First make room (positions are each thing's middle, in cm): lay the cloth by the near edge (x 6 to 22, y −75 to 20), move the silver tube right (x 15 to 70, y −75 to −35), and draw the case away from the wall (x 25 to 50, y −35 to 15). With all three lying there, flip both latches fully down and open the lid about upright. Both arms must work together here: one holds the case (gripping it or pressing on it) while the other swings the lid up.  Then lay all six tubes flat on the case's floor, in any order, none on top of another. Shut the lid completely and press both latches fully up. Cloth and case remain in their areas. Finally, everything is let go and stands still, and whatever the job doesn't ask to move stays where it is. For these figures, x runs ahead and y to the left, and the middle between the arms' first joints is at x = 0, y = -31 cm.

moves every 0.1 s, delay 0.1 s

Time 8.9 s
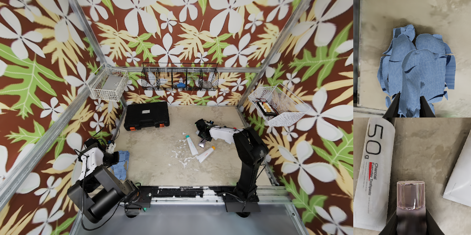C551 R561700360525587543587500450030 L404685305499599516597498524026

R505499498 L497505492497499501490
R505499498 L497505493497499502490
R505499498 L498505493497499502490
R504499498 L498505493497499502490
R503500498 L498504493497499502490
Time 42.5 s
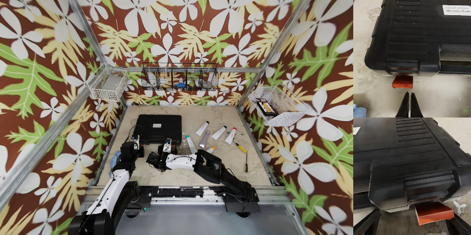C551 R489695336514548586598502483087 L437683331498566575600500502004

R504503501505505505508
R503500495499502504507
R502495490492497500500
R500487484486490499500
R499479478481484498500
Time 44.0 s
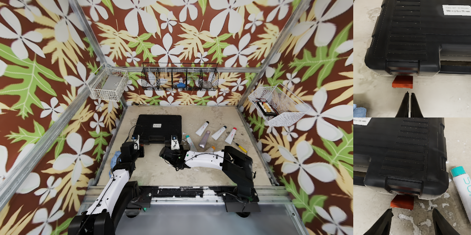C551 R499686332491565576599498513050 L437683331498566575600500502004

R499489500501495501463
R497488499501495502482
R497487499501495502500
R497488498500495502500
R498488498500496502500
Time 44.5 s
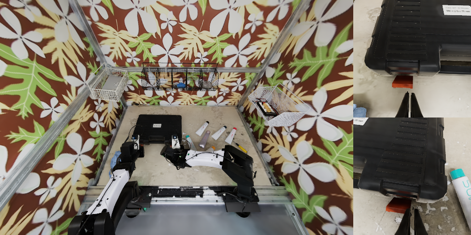C551 R500686333491565576599497514005 L437683331498566575600500502004

R497488498500496502500
R498489499501497502500
R498494500
hold
hold
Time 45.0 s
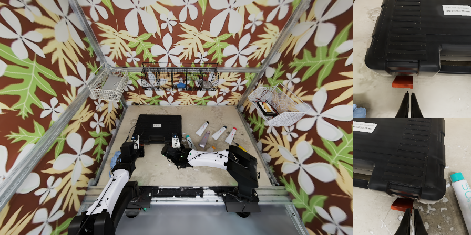C551 R499683332487564576598499517005 L437683331498566575600500502004

R500502500
R501502500
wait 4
R499503505 L500499505501501500500
R498504509 L501498510502501500500
R498505510 L501499515502502501500
R496506509 L502499517502503501500
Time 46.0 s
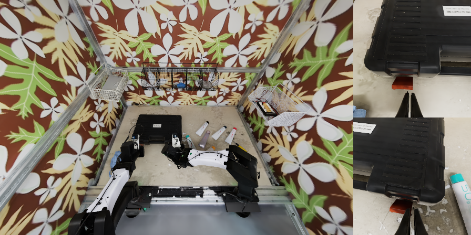C551 R500683334487564576599500517005 L437684332498566575600500502004

R494507505 L501499515502503501500
R494506503 L502498514502503501500
R493504502 L502498511502503501500
R494503502 L502499508501503500500
R494503502 L502499505501503500500
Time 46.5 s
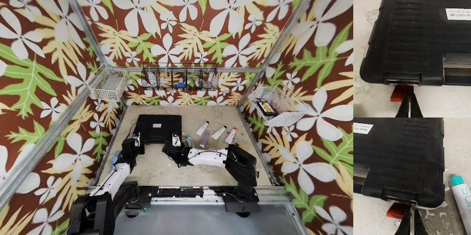C551 R500683335487564576599499517005 L437685337498566575600500502004

R494503502 L503500503501503501500
R495503501 L503500502501503501500
R497501501 L502501501
L501501501
L502502500
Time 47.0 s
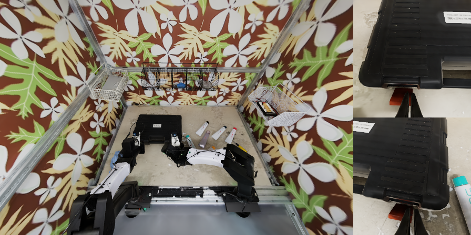C551 R499684336487564576598499518005 L437684338499565576600500501004

L502502500
hold
hold
hold
hold
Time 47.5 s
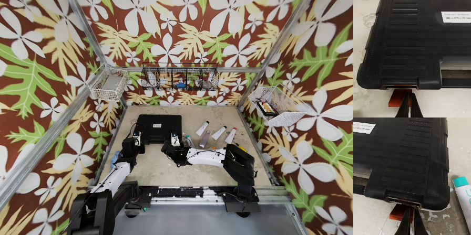C551 R499684336487564576598499518005 L437684338500565576600501499004

L500501499
hold
L500501499
L500501499
L500502498
L500501499
L500501499
L500501499
hold
L500502499
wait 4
R500501502 L500502501
R500502504 L499502504
R500502506 L499502506
R499502507 L499500508
R499503506 L500497508503500500500
R500505506499501501500 L500495508504500500500
R500507505 L499496507503500500500
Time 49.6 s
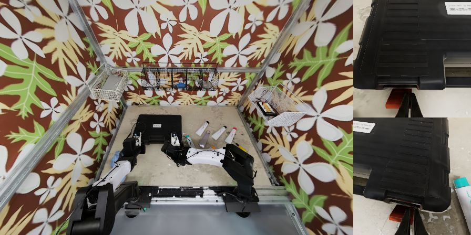C551 R498684336487564575598499518005 L437687338500567574600500499004

R500509505 L499499506
R502513504498501500500 L500502504
R502515504497501500500 L500503504501500500500
R503519501496501499500 L500505501500500500500
R503523499494501499500 L500507499498500500500
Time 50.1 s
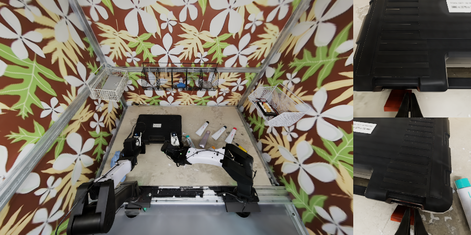C551 R498684337487564575598499518005 L437689339500567574600500499004

R505525495493501498500 L500511494496500500500
R506528491492501498500 L500514490495500500500
R507530487491501497500 L500517485493500500500
R506522484492501498500 L500520481491500500500
R506521481491501497500 L501523478490500500500
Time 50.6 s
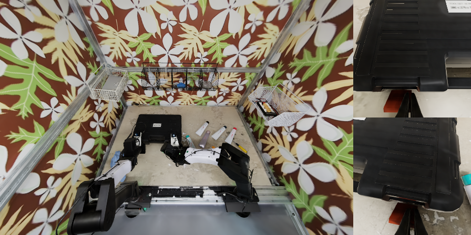C551 R497689336487567573598501517005 L437689339500567575600500499004

R508524480491500496500 L500526476488500500500
R507526479490500495500 L500526477488500500500
R507527479490499495500 L500525478488500500500
R508524481491499495500 L500523480489500500500
R507520483493499495500 L500521482490500501500
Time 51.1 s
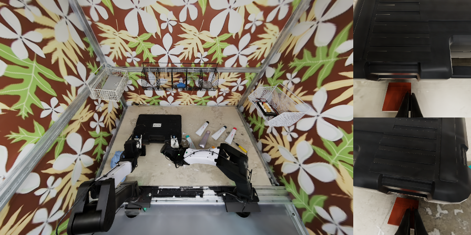C551 R497693334487571569599502516004 L438693335500570571600500499004

R507517485494499495500 L500519483491500501500
R507516486494499495500 L499518484491500501500
R507516486494499495500 L499516485492500501500
R507515486494499495500 L499515486492500501500
R507514486495499495500 L499515486492500501500
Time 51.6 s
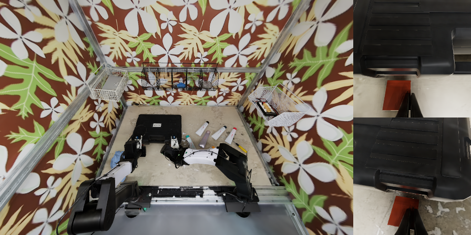C551 R497694333487572568599503515004 L438694335501571570600500499004

R507513488495499495500 L500515486492500501500
R507511490496499496500 L500515486492501500500
R506511491496498496500 L500514487493500500500
R506511491497498496500 L500513488493500500500
R508505490496498495500 L500511481490501500500
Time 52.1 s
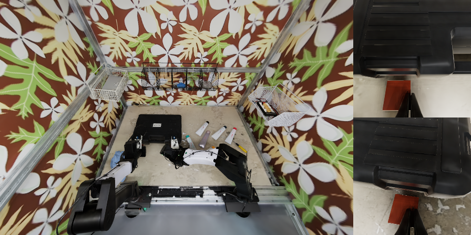C551 R497694332488573568599503515004 L438694335501571570600501499004

R510500488495497494500 L502508474487502501500
R513495487493494493511 L506492475489510508540
R516491486491490492511 L510476479492518514540
R522487488487483492507 L517468496501531523527
R526484492485479492500 L521461515511540529506
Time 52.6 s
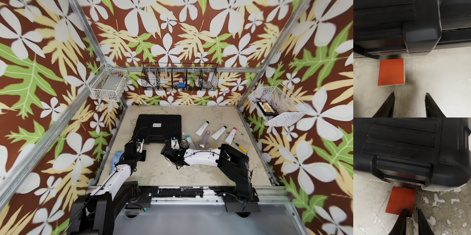C551 R500695328489578561598497520015 L440694326502579561599507487045

R525476503487476496500 L524469518512545533500
R521470512488475499500 L524473518513546534500
R520474513489473499500 L524470521515546534500
R520480511489472498500 L525468523516547533500
R517482511491474499500 L526468523516546532500
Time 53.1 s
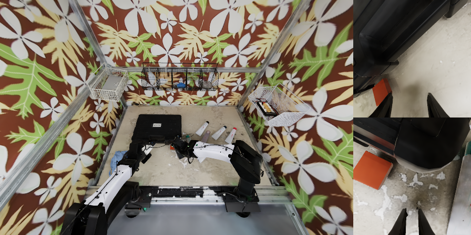C551 R513695325487593534588495547015 L450689326509579561567540438049

R513480512493477500500 L526468523515546531500
R506476515497481503500 L523469522514540527500
R501474518500484504500 L521470521514535523500
R498476520503489505500 L516472520513524515500
R496477521505492505500 L512474518511516509500
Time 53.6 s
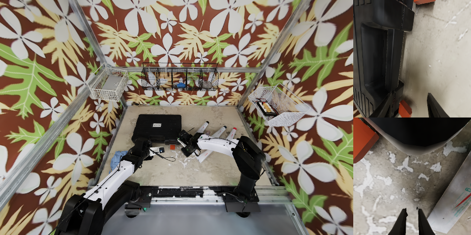C551 R521695325488598514575500566015 L458686329515579559510558419049

R494479520506495505500 L508476518510508504500
R493481520507497506500 L507476517510504501500
R493482520508498506500 L506477517509502499500
R494483521508499506500 L506477517509501498500
R494483521509500505500 L506477517509501497500
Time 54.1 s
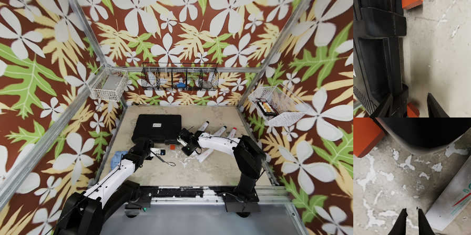C551 R522694325487599511571502570015 L460685329516579559497560420049

R493484520508500505500 L506476517509500497500
R492485516508500505500 L505479515509500497500
R493487511506500504500 L504484511507500497500
R497491507504501503500 L503491506504500498500
R499495504 L502495503
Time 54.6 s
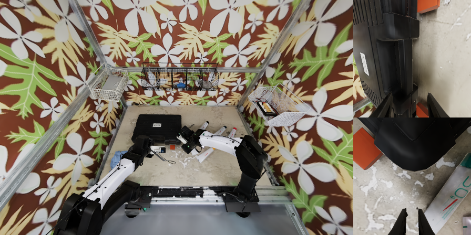C551 R520691329482597516571501571015 L461681333517575563498565424049

L501497502
hold
hold
hold
hold
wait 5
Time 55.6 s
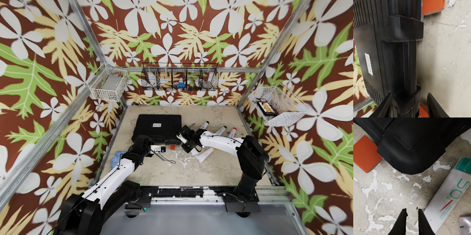C551 R520690330481597518571501570015 L461680334518574564498566425049

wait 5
R499503501 L503504510503500500500
R497505503 L506507521505501499500
R494509507 L508517528504501499500
R491512510 L509525531503501499500
R489517512 L508525528503502500500
R489520512 L507522525504501500500
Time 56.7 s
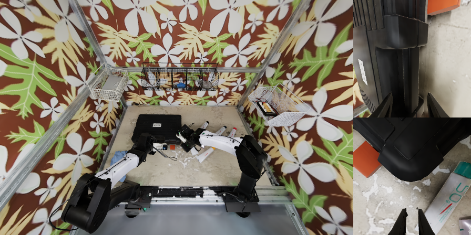C551 R518690332481596518571501570015 L463687340519575564499565424049

R489519512 L506516521504501500500
R489517512 L505513517504501500500
R491514510 L503510512503501501500
R493513508 L501508508502501501500
R495511505 L500506505
